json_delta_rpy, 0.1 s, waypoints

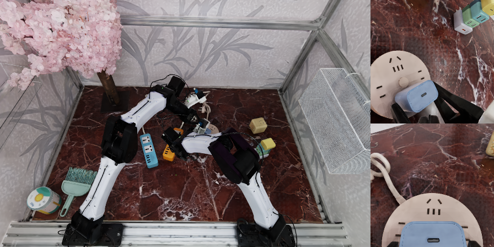R 410 -108 50, 69 -61 -39, -65 -76 2, 56. L 429 -76 118, -15 -79 -60, -77 -29 57, 0. Camera -94 1 854, 57 -2 -82, 0 -100 2

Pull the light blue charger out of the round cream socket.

{"right": {"position": {"x": 2.4, "y": -0.9, "z": 1.8}, "rotation": {"roll": 1.1, "pitch": -0.7, "yaw": 0.2}, "grip": 0.60}, "left": {"position": {"x": 0.2, "y": 0.1, "z": 0.9}, "rotation": {"roll": 0.2, "pitch": 0.0, "yaw": -0.5}}}
